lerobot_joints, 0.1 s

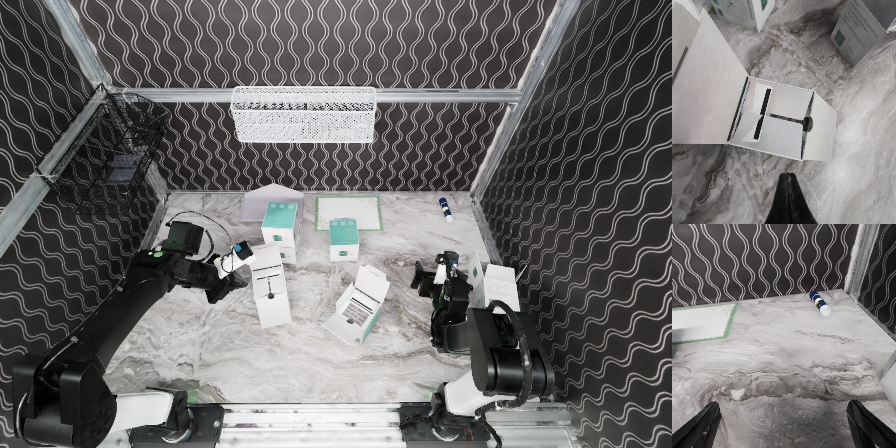R joints -5 88 14 58 -1 4, 368 -335 96, 96 -7 -28, -9 -99 -7, 92. L joints -9 76 59 -49 32 47, 280 177 164, 26 -56 -78, -88 -47 4, 0. Camera -123 -47 895, 63 -1 -78, -1 -100 1
{"right_j1.pos": -5.0, "right_j2.pos": 87.9, "right_j3.pos": 13.8, "right_j4.pos": 58.3, "right_j5.pos": -1.0, "right_j6.pos": 4.0, "right_grip.pos": 100, "left_j1.pos": -8.7, "left_j2.pos": 75.8, "left_j3.pos": 58.7, "left_j4.pos": -49.1, "left_j5.pos": 32.0, "left_j6.pos": 46.6, "left_grip.pos": 0}

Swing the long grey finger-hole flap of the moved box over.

{"right_j1.pos": -5.0, "right_j2.pos": 87.9, "right_j3.pos": 13.8, "right_j4.pos": 58.3, "right_j5.pos": -1.0, "right_j6.pos": 4.0, "right_grip.pos": 100, "left_j1.pos": 1.0, "left_j2.pos": 71.9, "left_j3.pos": 45.5, "left_j4.pos": -40.4, "left_j5.pos": 47.3, "left_j6.pos": 60.1, "left_grip.pos": 0}
